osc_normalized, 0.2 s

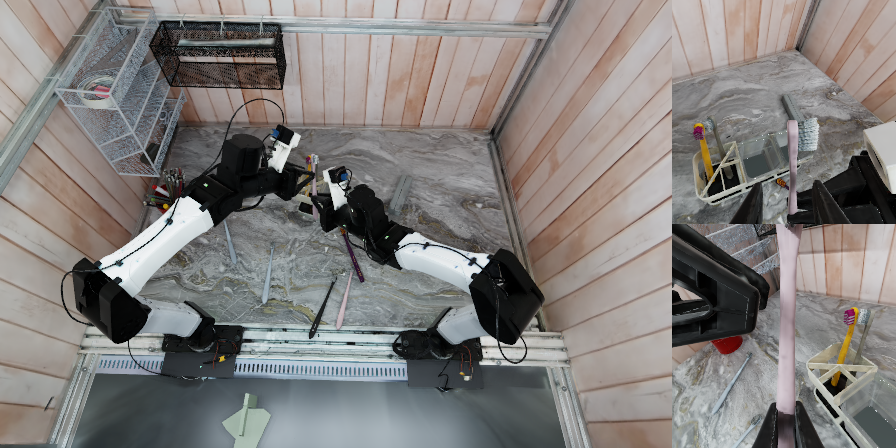R 299 17 219, 65 71 -28, 65 -71 -28, 12. L 321 43 289, 55 -69 -47, -65 -71 28, 34. Camera -198 -47 961, 50 2 -87, 3 -100 0

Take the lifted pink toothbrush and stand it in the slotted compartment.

[0.000, 0.000, 0.000, 0.000, 0.000, 0.000, 1.00, 0.015, -0.017, -0.008, 0.000, 0.000, 0.000, 0.27]
